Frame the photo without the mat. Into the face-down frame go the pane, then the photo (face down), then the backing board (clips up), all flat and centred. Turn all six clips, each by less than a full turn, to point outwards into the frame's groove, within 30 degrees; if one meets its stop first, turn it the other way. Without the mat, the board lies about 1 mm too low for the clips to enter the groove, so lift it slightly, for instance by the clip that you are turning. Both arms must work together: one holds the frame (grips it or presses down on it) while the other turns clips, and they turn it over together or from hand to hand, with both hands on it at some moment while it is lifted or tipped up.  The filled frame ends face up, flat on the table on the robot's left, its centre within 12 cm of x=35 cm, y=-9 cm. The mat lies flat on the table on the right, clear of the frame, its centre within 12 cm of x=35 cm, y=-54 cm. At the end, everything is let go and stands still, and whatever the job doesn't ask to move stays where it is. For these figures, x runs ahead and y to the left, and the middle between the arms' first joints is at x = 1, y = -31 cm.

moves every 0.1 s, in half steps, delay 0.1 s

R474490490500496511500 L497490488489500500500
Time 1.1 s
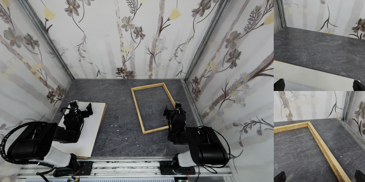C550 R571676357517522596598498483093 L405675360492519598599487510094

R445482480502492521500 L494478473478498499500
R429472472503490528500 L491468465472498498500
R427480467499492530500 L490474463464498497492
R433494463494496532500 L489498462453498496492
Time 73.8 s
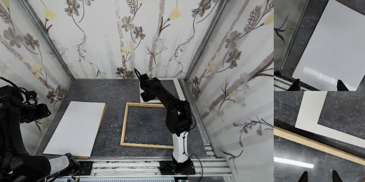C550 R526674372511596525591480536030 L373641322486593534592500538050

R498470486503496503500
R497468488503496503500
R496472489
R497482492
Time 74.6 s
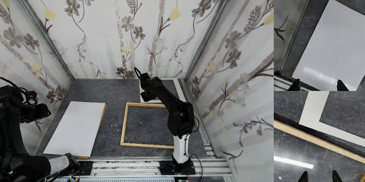C550 R525670370508596527591482538030 L373641322486593534592500538050

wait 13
R493498492499484497500
R483492484498468495500
R474486475496454494500
R469478471498446495500
R469470466498444495500
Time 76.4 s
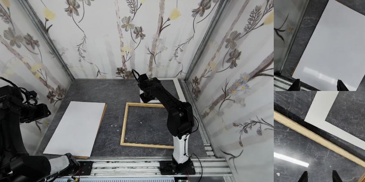C550 R522671368508596525584480551030 L373641322486593534592500538050

R472464461499442493500
R472462461501442494500
R472464459501442494500
R471468456499442493500
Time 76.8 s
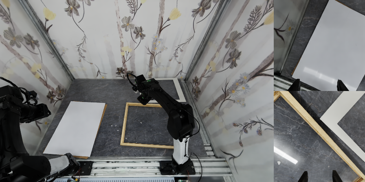C550 R517669363504596526566478571030 L373641322486593534592500538050

R470468456499442493500
R468470455499440493500
R469472453498440495500
R469470451498440495500
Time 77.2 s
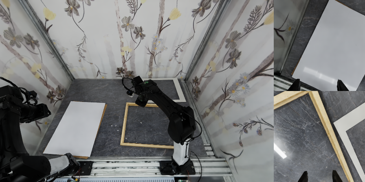C550 R513666358501597526546476586030 L373641322486593534592500538050

R469470451500442496500
R467472448501442494500
R465472447501442494500
R465472447501442494500
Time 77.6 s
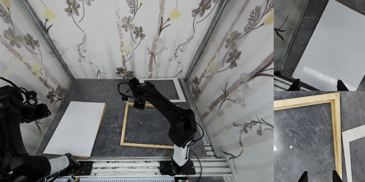C550 R506663351497597525516476596030 L373641322486593534592500538050

R467474448500442496500
R467472446500442496500
R466472445500442496500
R463472442501442494500
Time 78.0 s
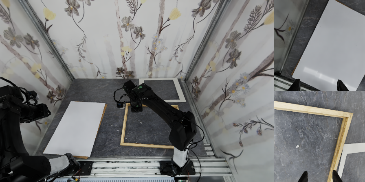C550 R500662345493597524491475597030 L373641322486593534592500538050

R462472443502442496500
R459470444503442497500
R460464447504442500500
R459462444504442500500
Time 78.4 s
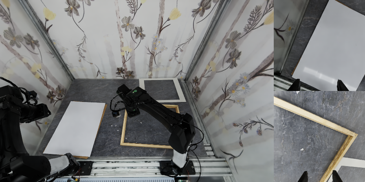C550 R492661336491597521460477589030 L373641322486593534592500538050

R457462444504442500500
R453460444504442500500
R453460444506442501500
R453464444504444500500
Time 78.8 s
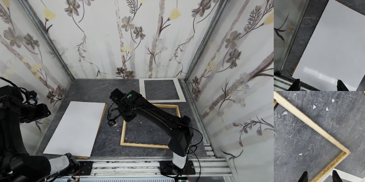C550 R485659327487597519436477573030 L373641322486593534592500538050

R454470442505444498500
R452474441503444497500
R450480440504442495500
R450486440502444495500
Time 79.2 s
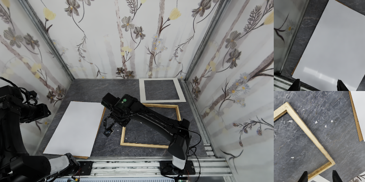C550 R477654318481596519418474551030 L373641322486593534592500538050

R453492444501446492500
R468496459501460494500
R474496466500466496500
R481496469500470496500
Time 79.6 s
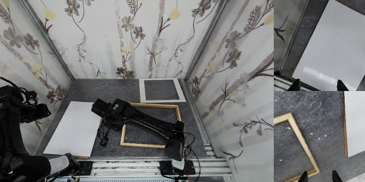C550 R469653310479596516408475529030 L373641322486593534592500538050

R477494472500472496500
R477496472500474496500
R482498477499478497500
R489500480499482497500
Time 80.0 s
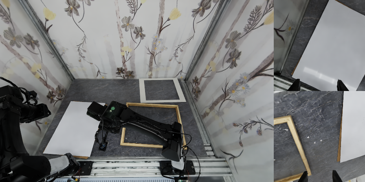C550 R465652307478596515405475517030 L373641322486593534592500538050

R490498482499484497500
R488498483499486497500
R486498483499486497500
R488500483499488497500
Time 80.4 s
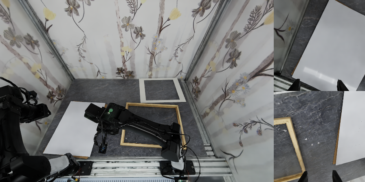C550 R463652304477596514404475509030 L373641322486593534592500538050

R492500488497490497500
R496500494497494497500
hold
hold
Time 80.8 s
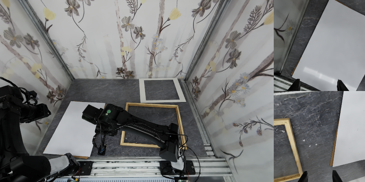C550 R462651303477596513403476506030 L373641322486593534592500538050

hold
hold
hold
hold
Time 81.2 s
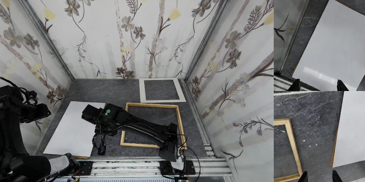C550 R462651302477597513403476505030 L373641322486593534592500538050

hold
hold
hold
hold
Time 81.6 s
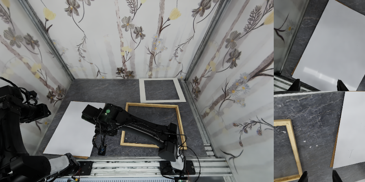C550 R462652302478597512403477505030 L373641322486593534592500538050

R481516518499500502500
R461530533498500504500
R446544546498500505500
R440550556499500508500
R437548557500500511500
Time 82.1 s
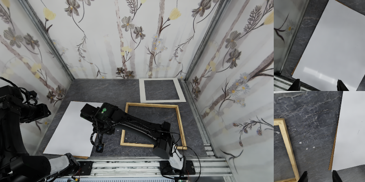C550 R457657306478597510403478505030 L373641322486593534592500538050

R434540554501498513500
R433540551501498513500
R435542552499498513500
R438544551499498513500
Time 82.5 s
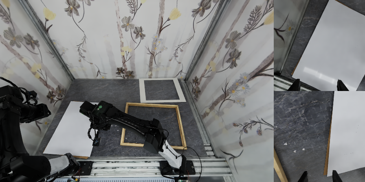C550 R448665314475596509403475505030 L373641322486593534592500538050

R440550550499498513500
R444554547498498514500
R444554547498498514500
R445558545497498516500
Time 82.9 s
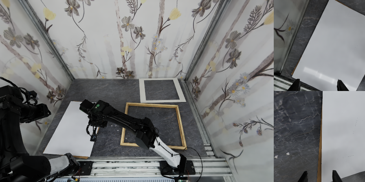C550 R440675321472596507404471505030 L373641322486593534592500538050

R445560543498498519500
R452562538499498517500
R462540527500498515500
R472544518499498513500
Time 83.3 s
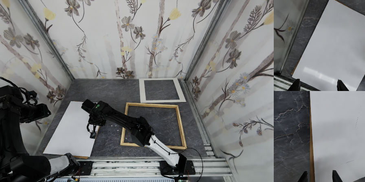C550 R433685327466594505406466505030 L373641322486593534592500538050

R481544513498498510500
R486548511498498510500
R486534511500500511500
R489526510500500509500
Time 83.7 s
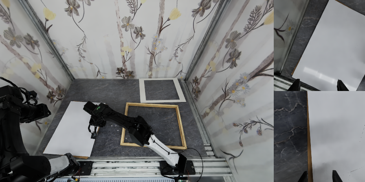C550 R431693328464593503407464504030 L373641322486593534592500538050

R490512508501500507500
R490508508499500506500
R495508506
R498516505
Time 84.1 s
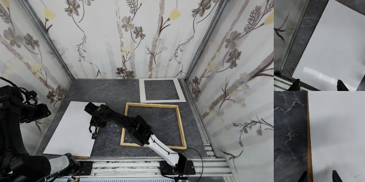C550 R431696328463593503407463504030 L373641322486593534592500538050

R499520506500502500500
R500526504
R503532503497502497500
R503530503
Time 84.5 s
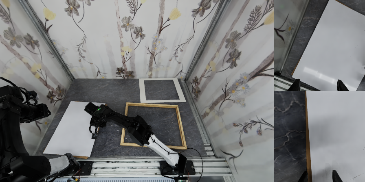C550 R430696328462593502407462504030 L373641322486593534592500538050

R503524503
R503514503
R503514503
R503514503
R503514503
R503514503
R501514503
R503514503
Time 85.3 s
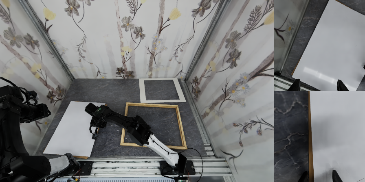C550 R430698328463593502407463504030 L373641322486593534592500538050

R501514503
R501514503
R501514503
R503512503
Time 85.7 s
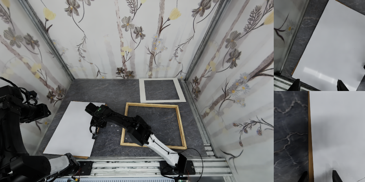C550 R430698328463593501407463504030 L373641322486593534592500538050

R503514503501500498485
R502514501501500498485
R502512501501500498486
R502510496501500498493
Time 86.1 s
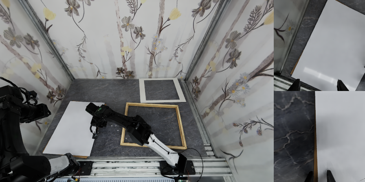C550 R430699329463593502407463505016 L373641322486593534592500538050

R502508496501500498488
R502506495499500497491
R503506493500500496492
R505508494500500496492
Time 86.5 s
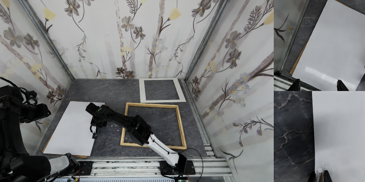C550 R430699330462592502408462505009 L373641322486593534592500538050

R508490493500500496492
R510476492
R514460489
R517444488
R519428487
R519412487
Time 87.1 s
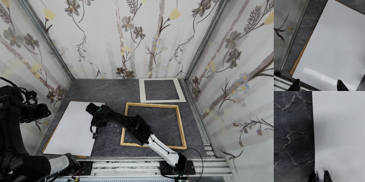C550 R431699329463593501407463505009 L373641322486593534592500538050

R511414490
R505420494
R502424496504500506492
R499428497506500507492
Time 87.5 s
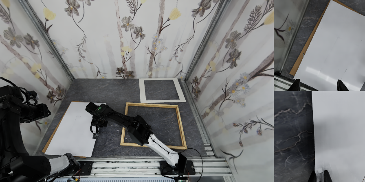C550 R433697328466594500406466506009 L373641322486593534592500538050

R499430497506500507492
R499430497506500507492
R496430498506500507492
R493434501507500510492
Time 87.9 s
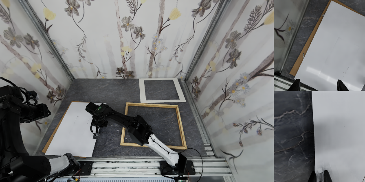C550 R434697328468595499406468506009 L373641322486593534592500538050

R493450501505500509492
R497478501
R501506498
R501522498
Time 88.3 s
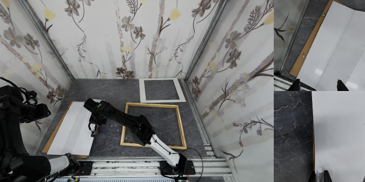C550 R433685328462592503408462505009 L373641322486593534592500538050

R501524498
R503522499
R501522498
R501522498
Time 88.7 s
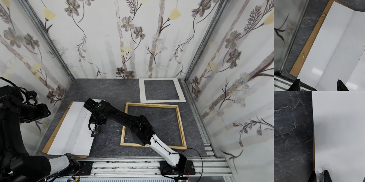C550 R433685328462593503408462505009 L373641322486593534592500538050

R501522498
R502522501
R502520501
R500516500
R500508500
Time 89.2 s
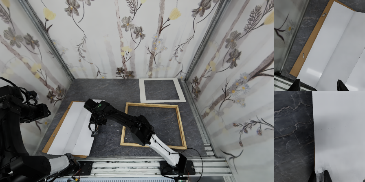C550 R433687328463593502407463505009 L373641322486593534592500538050

hold
hold
R498494499
R498496499
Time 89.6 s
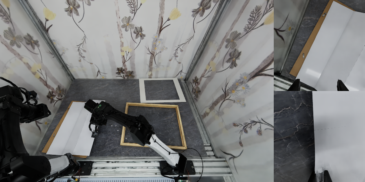C550 R433689328464593502407464505009 L373641322486593534592500538050

R514454493500510500493
R531414490500522500493
R551376488503534499493
R565336488504540502493
R548354491506530505493
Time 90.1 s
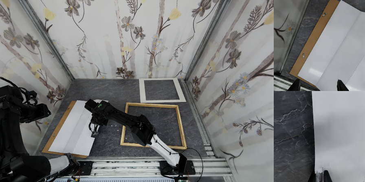C550 R437684327467594504407467515009 L373641322486593534592500538050

R558364493505532504493
R570380494502536501493
R591380497501542498493
R606368499503546499493
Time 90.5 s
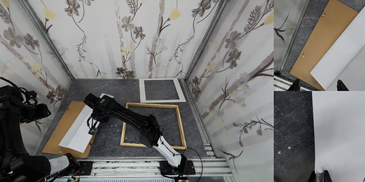C550 R444666326467594510411465529008 L373641322486593534592500538050

R619366508504550502493
R628374514504552502493
R623398514504548500493
R611418513503544499493
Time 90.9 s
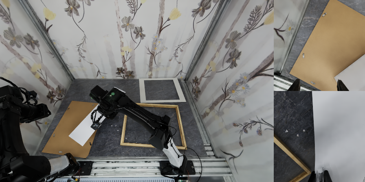C550 R459649328469593519420464548008 L373641322486593534592500538050

R601434510503538499493
R598442511502538501493
R602442513504538502493
R601438515505536502493
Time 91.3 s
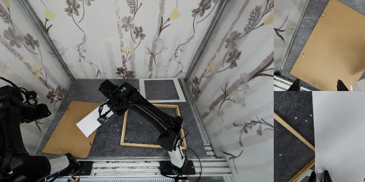C550 R473642330475594524430465563008 L373641322486593534592500538050

R600440517507536503493
R602448517507536503493
R601456515507536503493
R600462517507538503493
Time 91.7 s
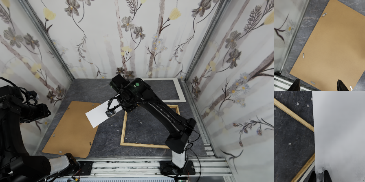C550 R487636334479593529443464574008 L373641322486593534592500538050

R599464518509538504493
R592466520509536504493
R591472521511536505493
R590476525511536505493
